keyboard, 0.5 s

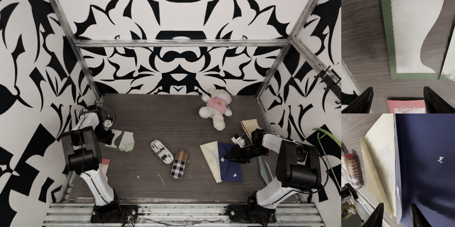R 315 856 376, -65 76 5, 76 65 -7, 35. L -365 850 469, -10 100 2, 97 10 -22, 69. Camera 904, 1 78 62, 100 -1 0

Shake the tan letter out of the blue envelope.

R> a10 f7 w2 l5 x1
